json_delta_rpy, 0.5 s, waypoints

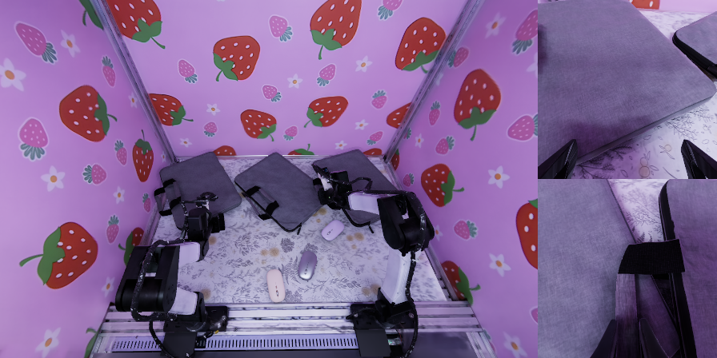R 483 -178 47, 65 22 -73, 33 -94 1, 20. L 358 309 66, 83 6 -55, 8 -100 1, 92. Camera -123 63 879, 64 0 -77, -1 -100 -1

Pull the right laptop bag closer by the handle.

{"right": {"position": {"x": -25.2, "y": -14.7, "z": 5.0}, "rotation": {"roll": 0.7, "pitch": 0.0, "yaw": -0.2}, "grip": 0.15}, "left": {"position": {"x": -0.7, "y": -60.0, "z": 50.0}, "rotation": {"roll": 0.0, "pitch": -0.5, "yaw": -0.1}, "grip": 0.71}}
